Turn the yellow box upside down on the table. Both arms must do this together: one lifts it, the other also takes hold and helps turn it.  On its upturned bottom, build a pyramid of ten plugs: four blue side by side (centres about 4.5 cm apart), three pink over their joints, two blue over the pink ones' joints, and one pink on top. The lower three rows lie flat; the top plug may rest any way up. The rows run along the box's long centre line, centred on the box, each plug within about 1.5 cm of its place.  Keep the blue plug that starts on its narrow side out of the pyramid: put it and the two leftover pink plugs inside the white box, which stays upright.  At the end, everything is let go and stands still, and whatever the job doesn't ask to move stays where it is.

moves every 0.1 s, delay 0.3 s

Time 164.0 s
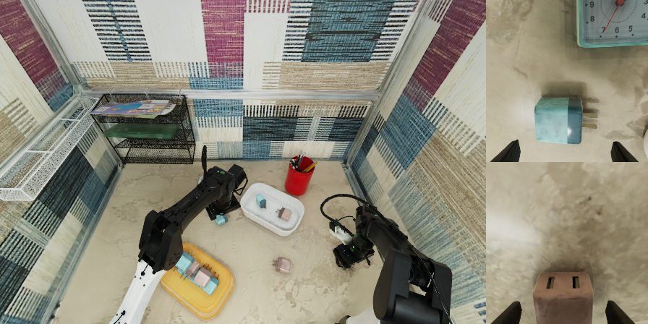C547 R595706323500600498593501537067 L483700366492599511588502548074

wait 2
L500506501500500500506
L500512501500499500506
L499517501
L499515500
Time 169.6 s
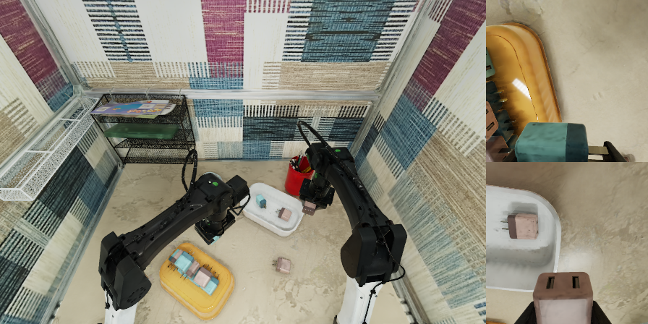C547 R561671357499600503589503455041 L480673332490599506570503572060

R469510511500524500490 L482484463502492500490
R474509512500521500490 L484486468502493500490
R472514512500522500490 L486488471502494500490
R471517511499523500490 L487490474502494500490
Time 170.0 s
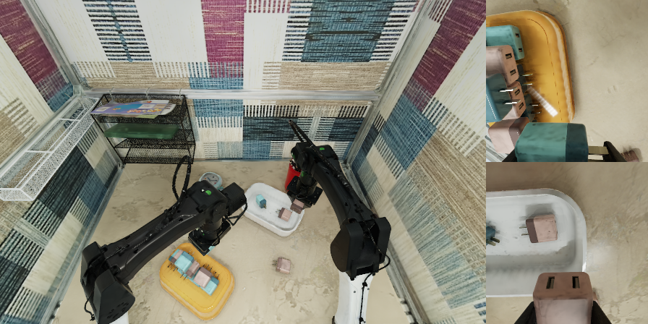C547 R552673360498600502579503439041 L477670323489599506564503576060

R473517511500522500490 L487493476502495501490
R473524512500519500490 L488494479502496500490
R476529513500517500490 L489495482502497500490
R479531516501516500490 L490496484503497500490
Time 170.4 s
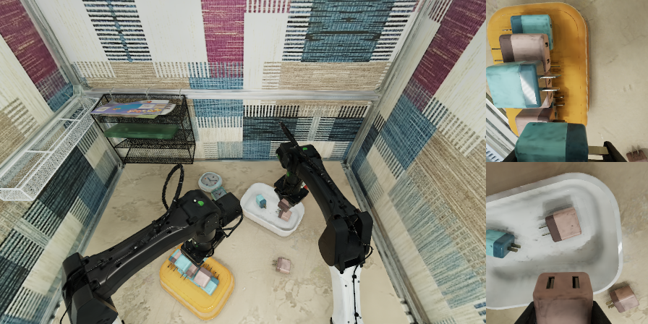C547 R541677364498600502566503425041 L474669315488599505559503580060

R486532513501512500490 L494496488503498499490
R493529507501508499490 L496496491503499499490
R498525503501505499490 L496496494503500499490
R500523501501503499490 L496496495
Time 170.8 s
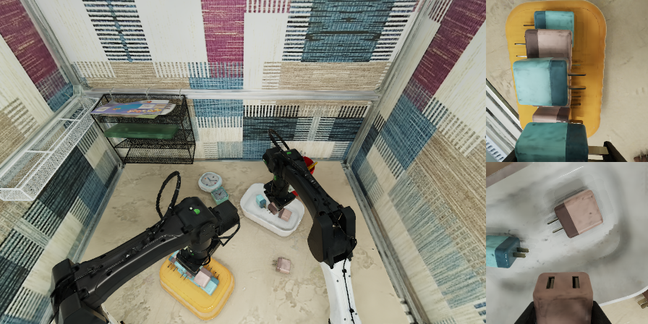C547 R534686366499600499555500416041 L471670311487599504556504583060

R500518501 L496495495
R500513502 L496494495503501499490
R500509502 L496494495503501499490
R499505503503501500490 L496494494503501499490
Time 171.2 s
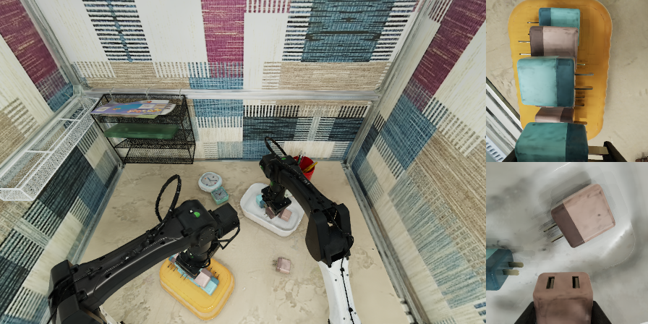C547 R533695366499600497551498414041 L471671310486599504555504583060

R500504502503501500490 L496494494503501499490
R500503501 L496495495
R500504500 L497497498
L497498498
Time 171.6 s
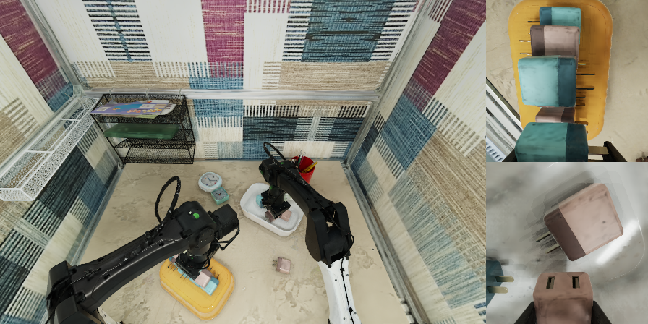C547 R533699366500600497551497414041 L471671309487599505555503583060

R500497501 L497497498
R500496501 L497497498
R501496500 L497497499
R501495500 L498497499
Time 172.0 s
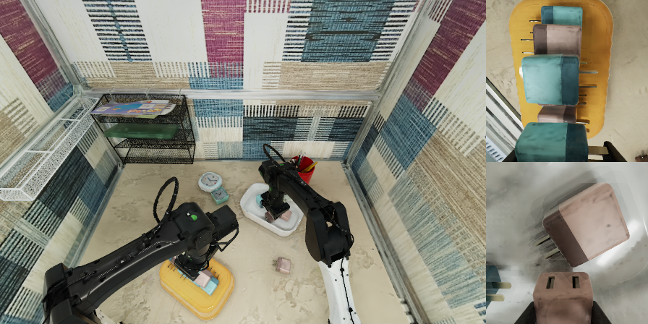C547 R533701366499600497551498414041 L471670309488599505555502583060

R501494501 L499499499
R501493502
R501495502
R501498501
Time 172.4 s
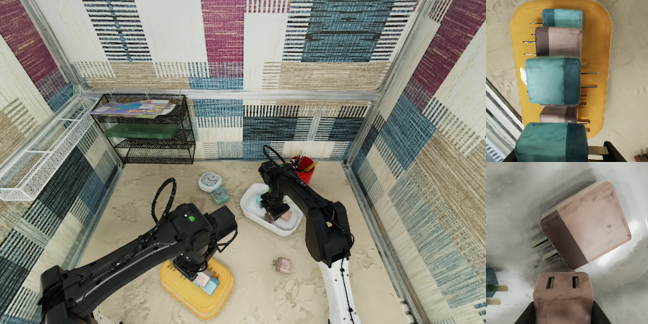C547 R533702365499600497550498414041 L470670309488599507556501583060

hold
hold
hold
hold
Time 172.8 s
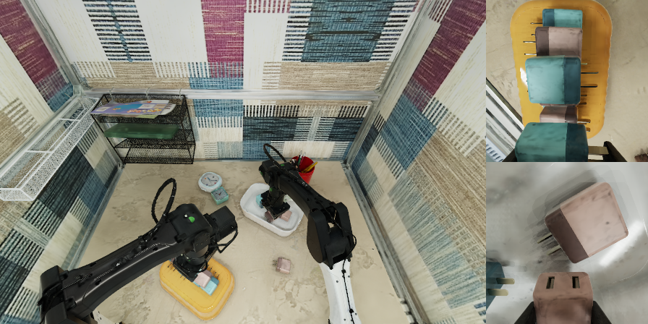C547 R533700366499600499550500413041 L470670309488599507556501583060

R500505500 L500507500
R500509500 L501512500
R500512499 L502515501
R500511499 L505510503
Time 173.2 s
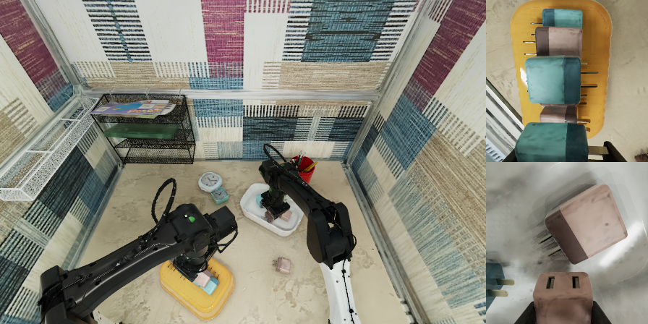C547 R533700366500600499550500413041 L470670308488599507556501583060

R499509500 L506508504
R499508501 L505507504
R499510500 L504509503
R500510500 L504509503
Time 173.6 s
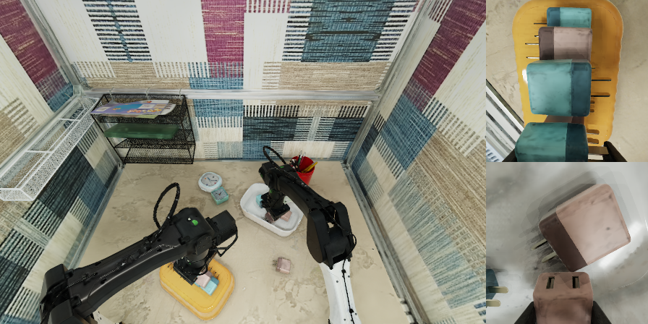C547 R533702365500600499550499413041 L469674308485599506556504583060

R500510500 L505508503
R500510500 L505506504
R501510499 L505503504
R501508499 L504500503
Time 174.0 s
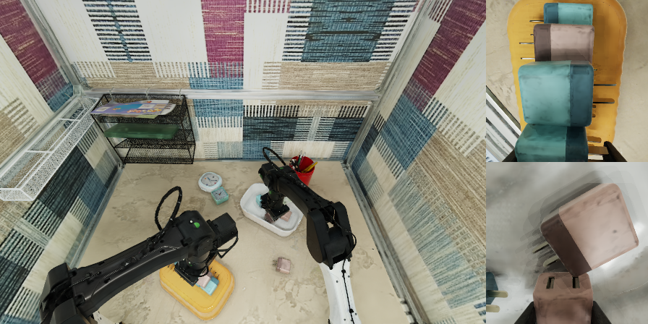C547 R532704366499600500550500414041 L469677308485599505556504583060

R501507499 L504499503
R501506499 L503499502
R501506499 L502499502
R501506499
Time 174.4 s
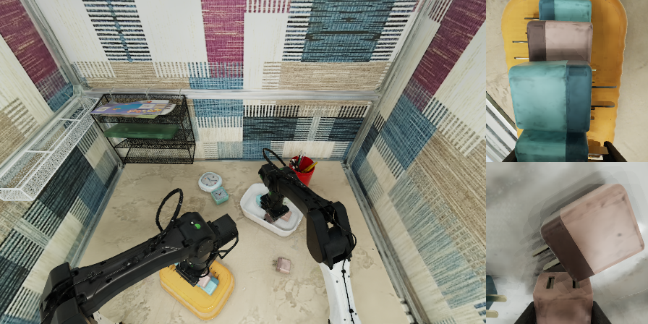C547 R532704366499600500550500414041 L470678308486599506556503583060

R501506498
R501506498
R501505499
R500503500
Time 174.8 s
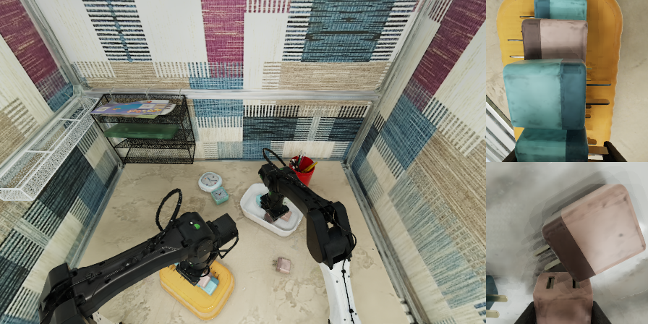C547 R532705366499600500550501414041 L470678309487599507556501583060

R500503500
R500503500
R500503500
R500503500
R500503500
R500502500
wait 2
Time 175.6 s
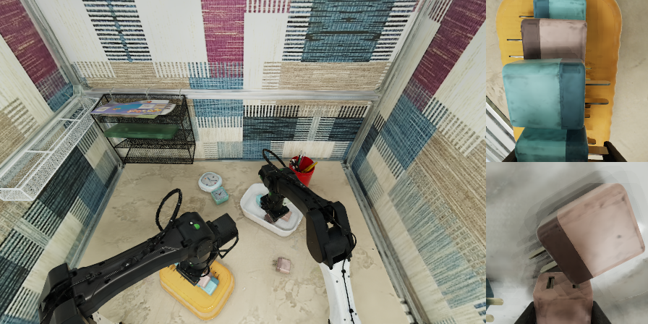C547 R533705365500600499550500414041 L470678309488599507556501583060

R500501500499500499516 L500500500499499500515
R500501501499500499516 L500500500499499500515
R500501500499500499515 L500500499500500500514
hold
R500495499
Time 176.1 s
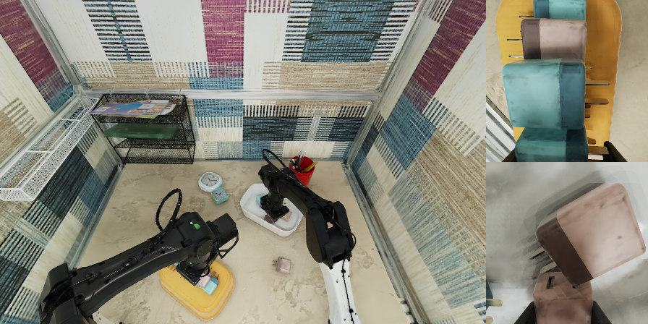C547 R533706366500600499550500414048 L470678309488599507556501583067

R500494500
R502481495 L495488496
R504469490 L491475492
R506456490503497499500 L490467493
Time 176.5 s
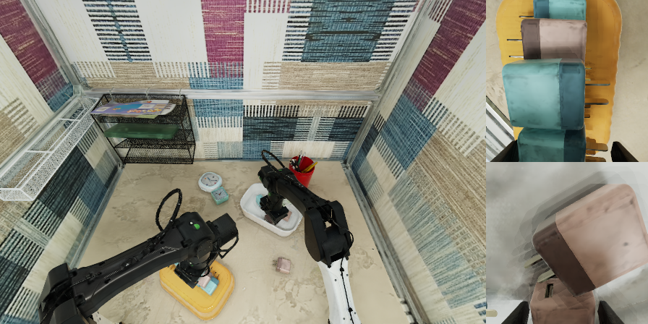C547 R533707365500600498550498414055 L470678309488599507556501583074

R507443495506494498500 L493462497
R505440489509490496500 L486475510499499499500
R504446480510486495500 L477489521498499499500
R504458472508485494500 L474498526497500498500
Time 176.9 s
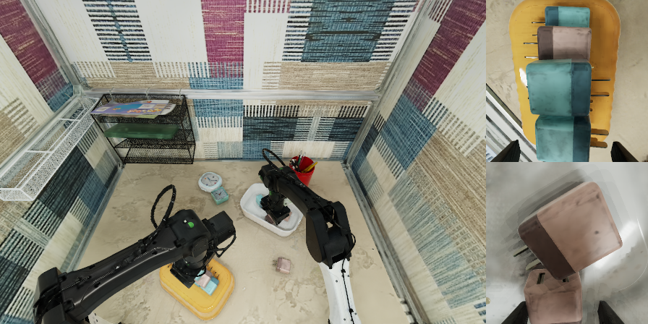C547 R534700363502600497551496414055 L469670308489599508556499583074

R504470464507484493500 L472501526498502497500
R506479462507484493500 L472502523499504495500
R506484462507484493500 L472503523501504494500
R503488467509484495500 L468504521502504494500
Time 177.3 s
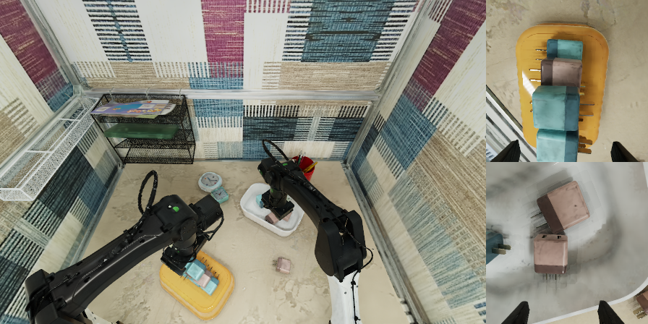C547 R534687358506600506559501419055 L462668314489599507552500586074

R502494471511483495500 L468505519503505494500
R502500472511484495500 L467505518504505494500
R501506474511483496500 L466505515505506494500
R500509477512483497500 L465505513506506495500
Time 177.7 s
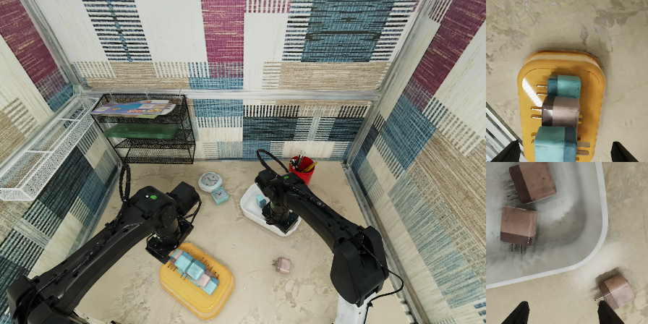C547 R535683344512599510571499429055 L450669321493600506550498586074

R500511479512484497500 L465505511506506495500
R500513482512484498500 L466505508507506496500
R499514486511485498500 L470505506508506497500
R499514489510486499500 L474505504507506498500
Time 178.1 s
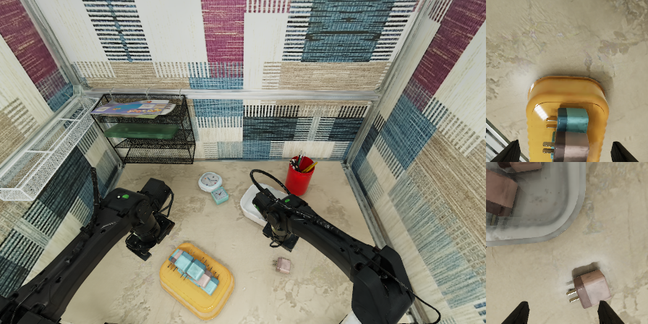C547 R536686332516597518581497442055 L437670324497600508549494587074

R498511492510488499500 L479503505507506498500
R498506497509491501500 L487502507506505498500
R498505500509492501500 L493505507505505498500
R499505501508493500500 L497506506505504499500
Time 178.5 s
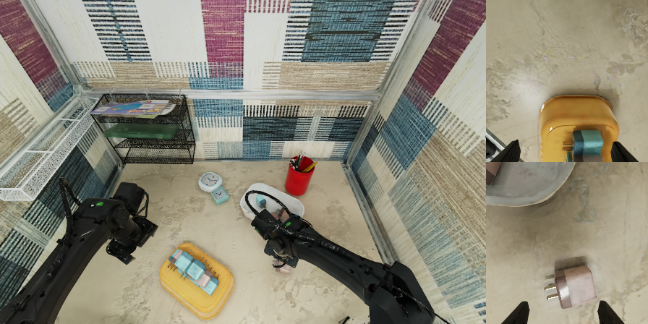C547 R537692323517595525589496454055 L425672323499599512550490586074

R499507499508493499500 L497507506504503499500
R500507499507493499500 L497505506504502499500
R500506500507493500500 L496504507504501499500
R500504500507494500500 L497504507504501499500
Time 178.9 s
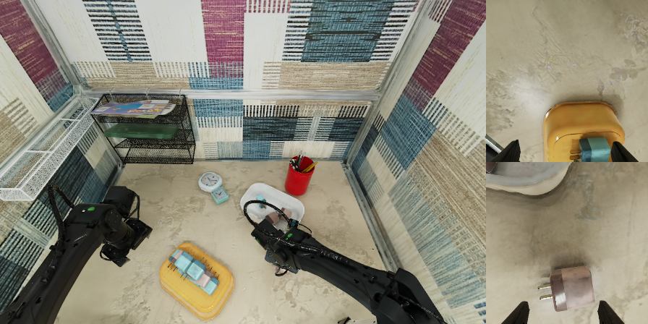C547 R537695321517594531592497460055 L422674322500599514552488584074

R499504500507494500500 L497504506504501499500
R499503500506494501500 L498504507504501499500
R499502502505496501500 L498502507504501499500
R499499503505497501500 L499500508504501499500
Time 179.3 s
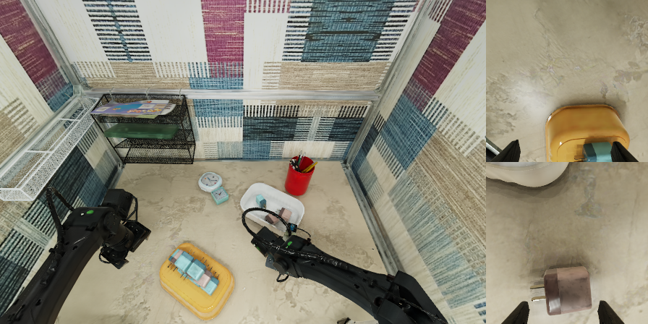C547 R538698319517592535594496465055 L421676322500599515553488584074

R498499504504498501500 L500500508504501498500
R499499503504498501500 L501500507504501498500
R500499502503498501500 L501500507503501499500
R500499502503498501500 L501500506
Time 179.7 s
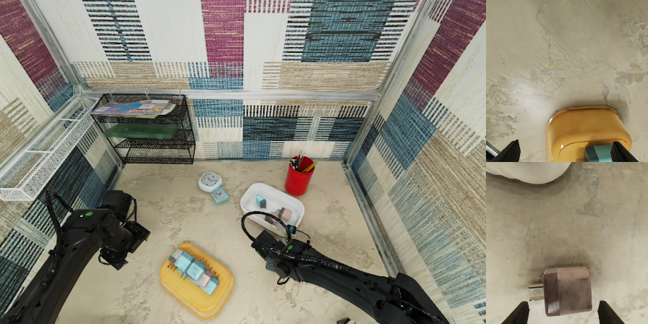C547 R538699319517592536594496467055 L420676321500599515553487584074

R499499502 L500499505
L500500503
hold
hold
